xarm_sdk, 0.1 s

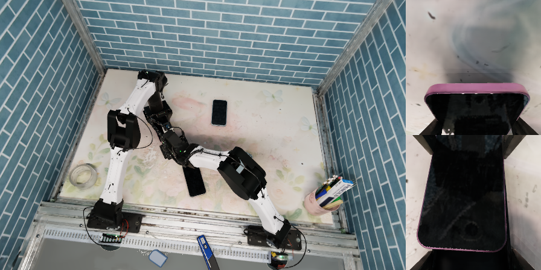R 349 140 14, 58 39 -72, 57 -82 1, 75. L 441 204 40, -19 -10 -98, 51 -86 -1, 71. Camera -128 -24 988, 48 3 -88, 10 -100 2
right.set_servo_cartesian([349.3, 139.8, 14.0, 179.2, -44.0, 35.0])
right.set_gripper_position(676)
left.set_servo_cartesian([440.7, 203.8, 40.0, -179.4, 12.6, 30.6])
left.set_gripper_position(642)

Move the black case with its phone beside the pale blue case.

right.set_servo_cartesian([349.3, 140.1, 13.9, 179.3, -44.0, 34.9])
right.set_gripper_position(639)
left.set_servo_cartesian([439.9, 195.8, 44.8, -180.9, 12.4, 31.4])
left.set_gripper_position(549)
